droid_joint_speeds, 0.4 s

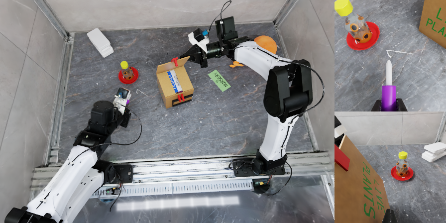R joints 16 121 90 -18 -71 -46, 425 -23 186, -4 97 -25, 100 4 -4, 0. L joints -16 49 18 -9 0 13, 265 224 105, 73 -23 -64, -42 -90 -15, 14. Camera -21 53 804, 34 0 -94, -5 -100 -2

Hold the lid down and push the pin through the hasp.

[0.07, -0.47, -0.50, -0.17, 0.44, -0.14, 1.00, -0.80, 0.05, 0.60, -0.48, -0.05, 0.59, 1.00]
